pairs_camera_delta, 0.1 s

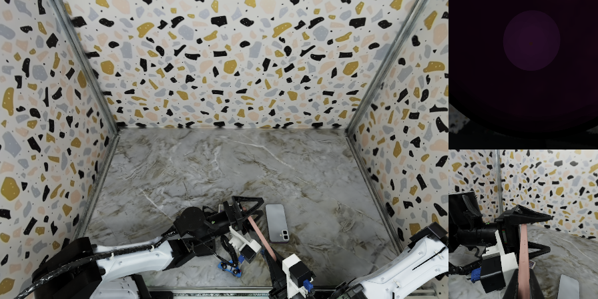R 108 244 580, -47 -68 57, 88 -37 29, 9. L 92 159 674, 93 -33 15, 9 61 79, 74. Camera 889, 1 -65 -76

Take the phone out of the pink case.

R: position x=+1 y=+0 z=+3 rotation rx=+0.9 ry=+1.5 rz=-1.4 grip=-9 | L: position x=-9 y=+4 z=+1 rotation rx=+0.2 ry=-1.1 rz=-0.9 grip=-1
